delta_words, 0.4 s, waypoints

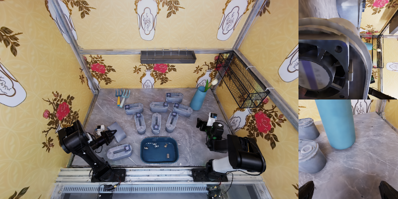R 398 806 473, 7 36 93, 99 12 -12, 92. L -255 830 394, 77 11 63, 8 -99 8, 23. Camera 886, -1 76 64, 100 1 0

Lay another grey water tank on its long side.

R right 0 L left 1 down 8 near 3 tipnear 1 ccw 1 tipleft 1 open 16
